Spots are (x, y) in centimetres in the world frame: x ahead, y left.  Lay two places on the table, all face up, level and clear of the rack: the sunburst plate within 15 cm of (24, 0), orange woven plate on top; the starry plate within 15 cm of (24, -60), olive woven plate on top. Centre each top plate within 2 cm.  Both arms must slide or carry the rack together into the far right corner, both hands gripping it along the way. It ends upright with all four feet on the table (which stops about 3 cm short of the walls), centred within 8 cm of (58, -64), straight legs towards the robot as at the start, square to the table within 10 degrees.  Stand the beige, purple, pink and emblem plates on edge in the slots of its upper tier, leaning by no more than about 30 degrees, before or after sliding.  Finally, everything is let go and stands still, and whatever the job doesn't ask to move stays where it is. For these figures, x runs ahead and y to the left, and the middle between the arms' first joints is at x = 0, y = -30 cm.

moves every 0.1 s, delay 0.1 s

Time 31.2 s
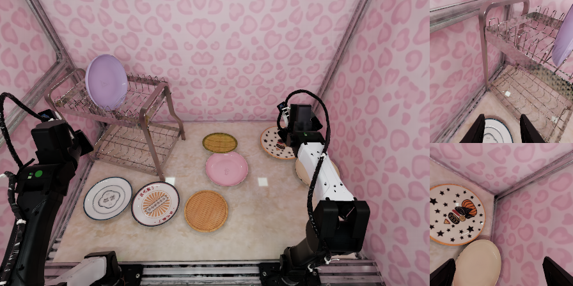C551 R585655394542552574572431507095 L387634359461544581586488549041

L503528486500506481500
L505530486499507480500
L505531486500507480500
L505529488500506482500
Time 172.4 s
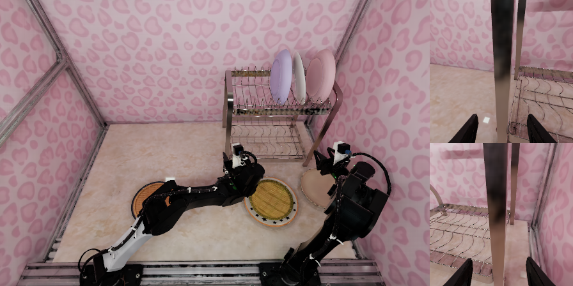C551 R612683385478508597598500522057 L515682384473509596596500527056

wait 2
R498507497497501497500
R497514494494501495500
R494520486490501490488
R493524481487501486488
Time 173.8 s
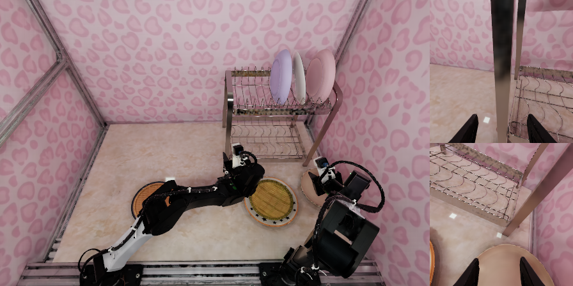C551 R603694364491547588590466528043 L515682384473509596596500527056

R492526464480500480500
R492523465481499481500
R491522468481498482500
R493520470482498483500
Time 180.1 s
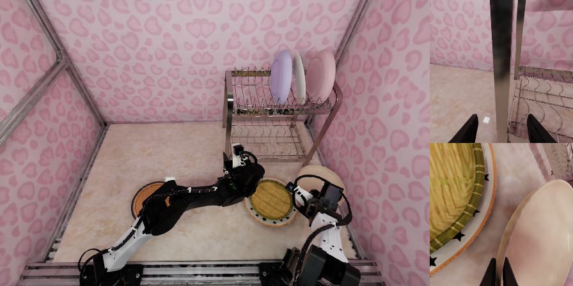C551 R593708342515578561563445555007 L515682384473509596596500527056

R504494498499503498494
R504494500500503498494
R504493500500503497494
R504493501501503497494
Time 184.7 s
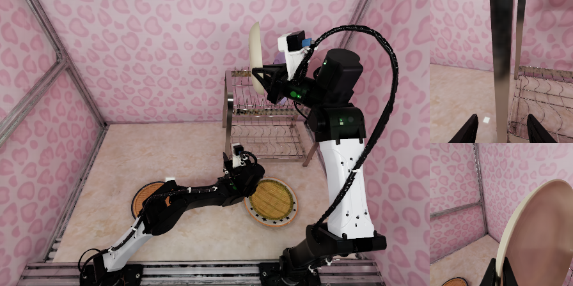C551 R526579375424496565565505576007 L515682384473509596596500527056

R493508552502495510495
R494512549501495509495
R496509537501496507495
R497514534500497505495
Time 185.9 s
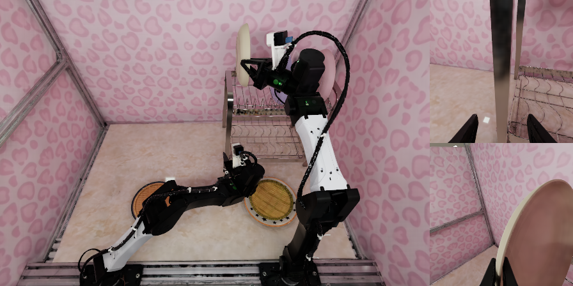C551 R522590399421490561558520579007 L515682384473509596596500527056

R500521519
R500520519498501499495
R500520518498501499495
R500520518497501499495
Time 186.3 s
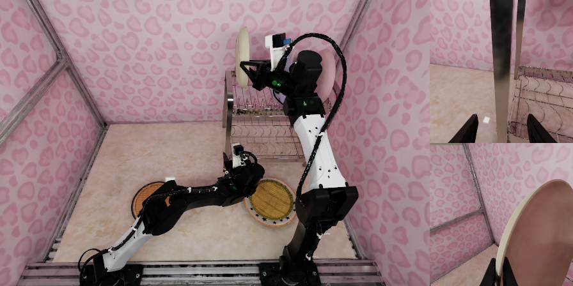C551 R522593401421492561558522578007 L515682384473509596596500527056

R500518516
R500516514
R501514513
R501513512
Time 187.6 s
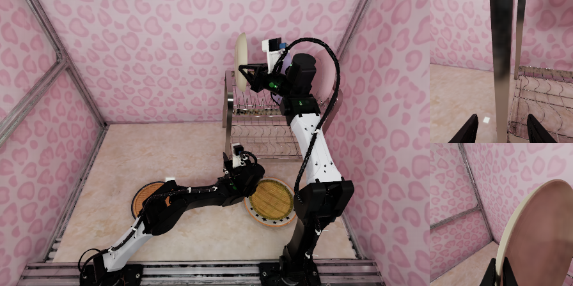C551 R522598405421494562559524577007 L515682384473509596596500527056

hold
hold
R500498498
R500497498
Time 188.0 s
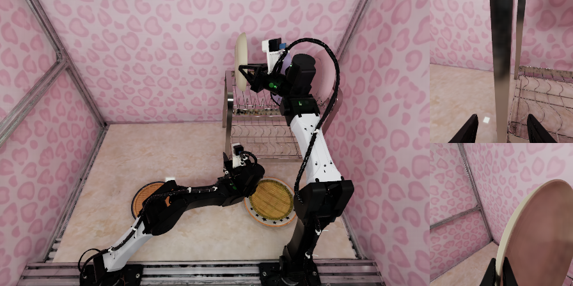C551 R522598405422493562559523577007 L515682384473509596596500527056

R500497498
R500497498
R500498499
R499499500
R498502502499500500495
R497505504498500500495
R496510505496499500495
R495515506494499500495
R495520506492499500495
R496526507490499500495
R496530507489499500495
R496529506490500500495
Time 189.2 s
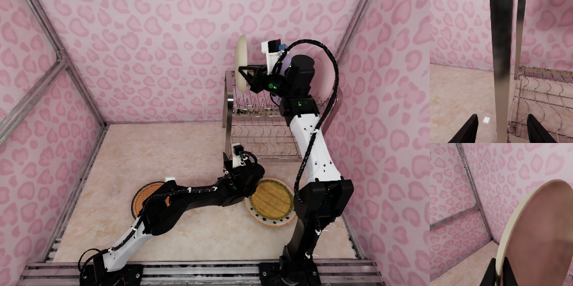C551 R522602406422496562559526576007 L515682384473509596596500527056

R497524504492500500495
R497516501494499500495
R497510499496499500495
R497508497497499501495
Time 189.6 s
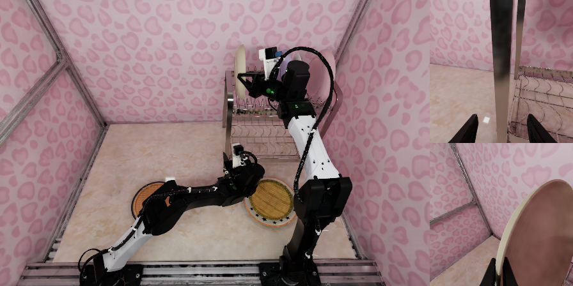C551 R522608408422500563560530574007 L515682384473509596596500527056

R497511498497499500495
R497509497
R497502494
R497502494
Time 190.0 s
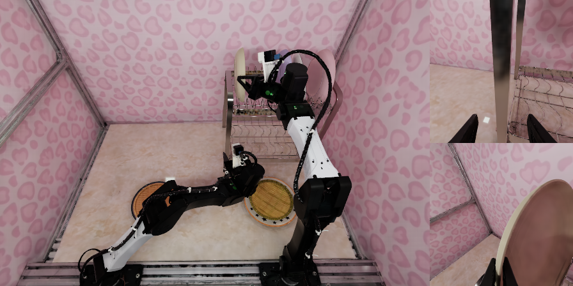C551 R522611409423501563560531573007 L515682384473509596596500527056

R497502495
R497502495
R497502495
R497502495
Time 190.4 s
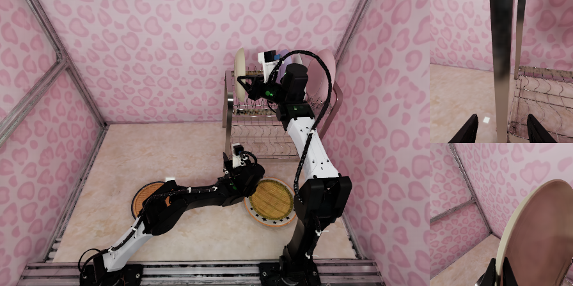C551 R522611409423500563560531574007 L515682384473509596596500527056

R497502495
R497501496498499501495
R498501496497499501495
R498501497497499501495
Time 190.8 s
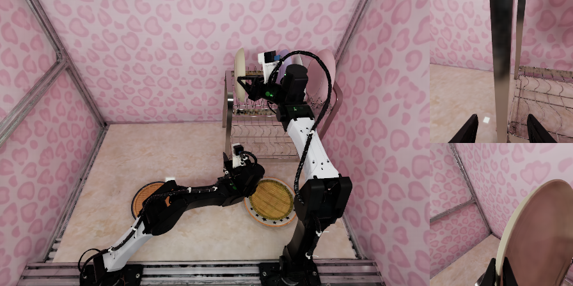C551 R522611408423500563560530574007 L515682384473509596596500527056

R498501497497499501495
R498501497497499501495
R498501498
R499501498
R499501498
R499502499
R499502499
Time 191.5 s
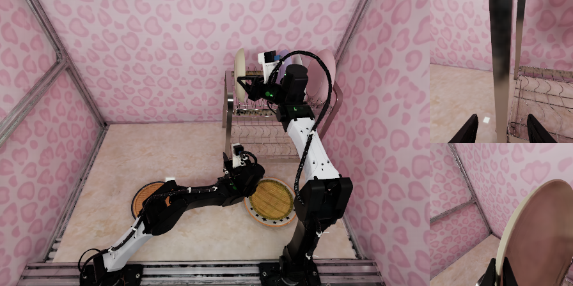C551 R522611408423500564561531573007 L515682384473509596596500527056

R499502500
R499503501
R498503502
R498503502
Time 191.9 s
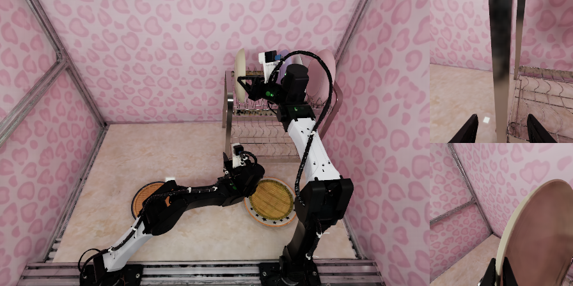C551 R522610407423501564561533573007 L515682384473509596596500527056

R498503502501499499514
R499503502501499499512
R499503502501499499510
R503501504
R503501504
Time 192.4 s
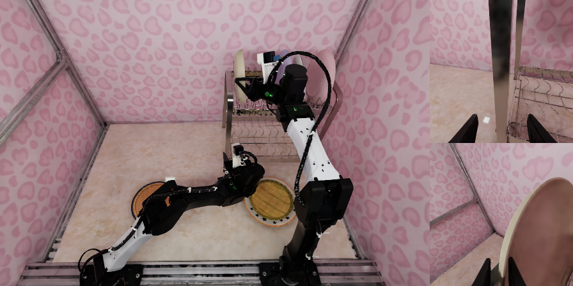C551 R521611406422502562559534573018 L515682384473509596596500527056

R503501504
R503501504502501499513
R503501504502501499512
R503501504502501499507
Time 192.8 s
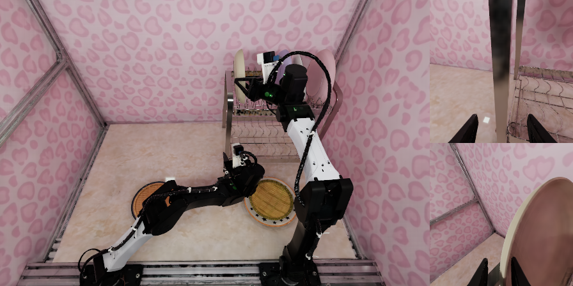C551 R521611406421502562559534574030 L515682384473509596596500527056

R502500504
R501500504
R501499503
R503498500
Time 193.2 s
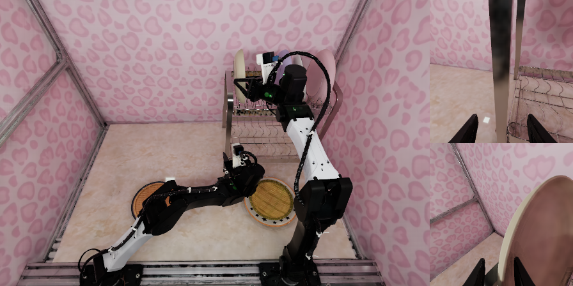C551 R520612407421502562559533574030 L515682384473509596596500527056

R505496497
R510496492
R516497487
R518496476500503501500
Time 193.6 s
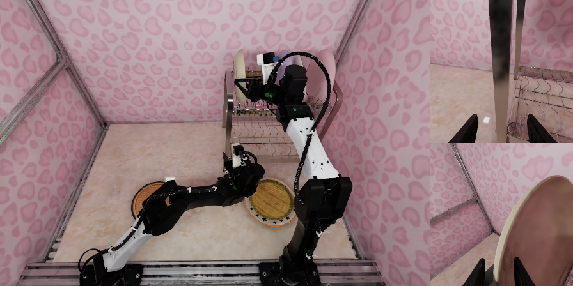C551 R523614408422503562560533573030 L515682384473509596596500527056

R516488465502505501500
R511479463504504501500
R509477467505506501500
R509482474504507501500
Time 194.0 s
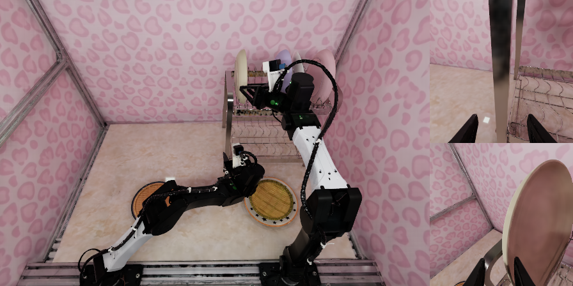C551 R527613400425502566563533571030 L515682384473509596596500527056

R505488476502506501500
R505487479502505501500
R504488482502505501500
R503491485501505501500
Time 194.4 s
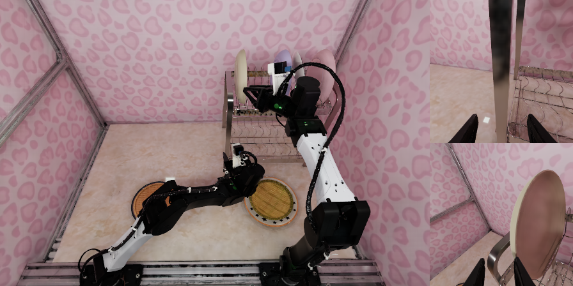C551 R528612395427502568565532569030 L515682384473509596596500527056

R502493486500505501500
R501492485500505501500
R500492483500504501500
R501492484500504501500
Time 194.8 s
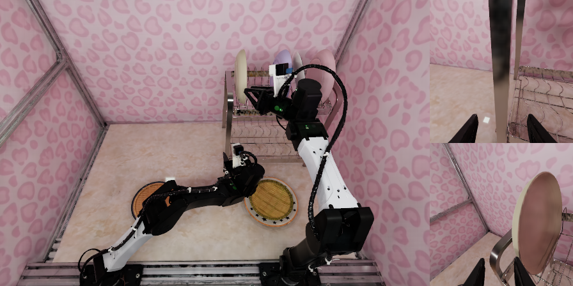C551 R528611393429501571567532567030 L515682384473509596596500527056

R501494488500503501500
R501496491
R501498493
R500497492
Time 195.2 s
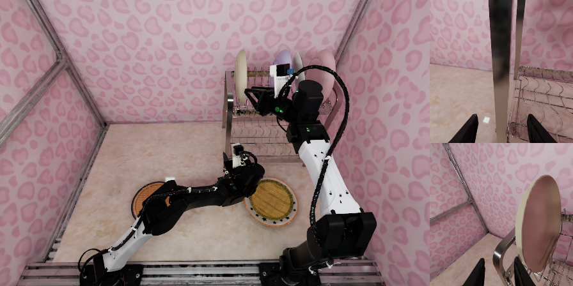C551 R529611391430501572568531566030 L515682384473509596596500527056

R500496492
R500496493
R500497495
R500500498
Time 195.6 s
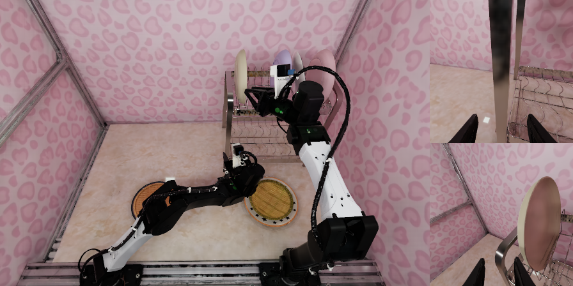C551 R528609389431500572569530566030 L515682384473509596596500527056

R500503500
R500504501
R500502501
hold
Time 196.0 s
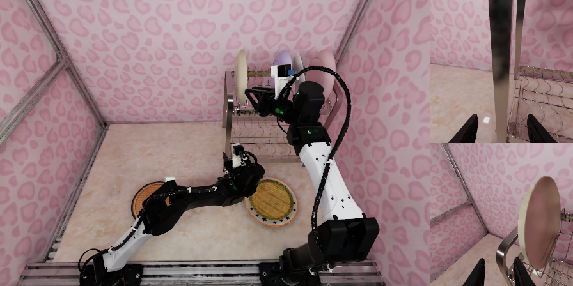C551 R529610389431501573569532565030 L515682384473509596596500527056

hold
hold
hold
hold
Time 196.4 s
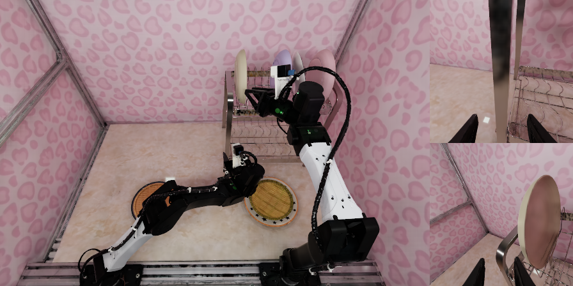C551 R529610389431501573569532565030 L515682384473509596596500527056

hold
hold
hold
hold
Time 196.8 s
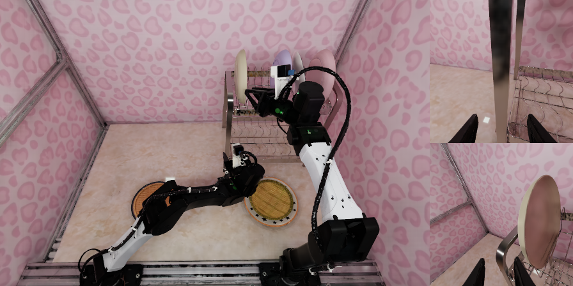C551 R529610389431501573569532565030 L515682384473509596596500527056

hold
hold
hold
hold
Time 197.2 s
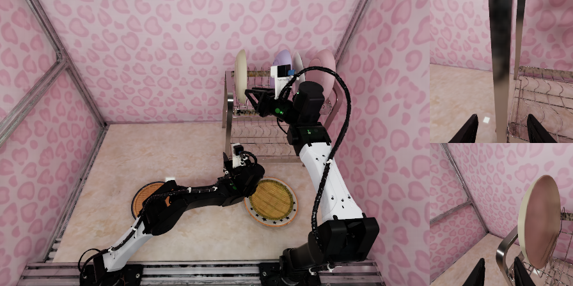C551 R529610389431501573569532565030 L515682384473509596596500527056

done
